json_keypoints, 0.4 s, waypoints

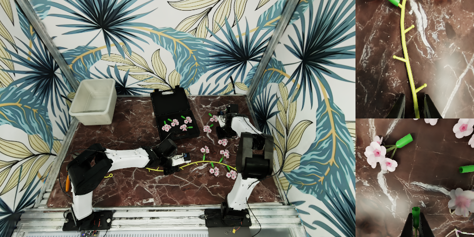R 398 -338 47, 26 5 -96, 18 -98 -1, 9. L 230 -90 15, 6 -54 -84, -99 -13 1, 27. Camera -99 -74 880, 60 -2 -80, -2 -100 1
{"right": {"points": [366.4, -345.0, 163.1, 394.9, -324.1, 47.5, 400.1, -352.8, 47.3]}, "left": {"points": [222.6, -25.2, 115.5, 207.3, -93.4, 15.2, 253.5, -87.4, 14.9]}}

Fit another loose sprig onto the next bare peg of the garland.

{"right": {"points": [330.7, -322.8, 196.5, 347.9, -293.3, 80.9, 354.3, -315.4, 78.5]}, "left": {"points": [217.4, -23.2, 115.5, 213.2, -91.0, 15.1, 246.4, -84.2, 14.9]}}
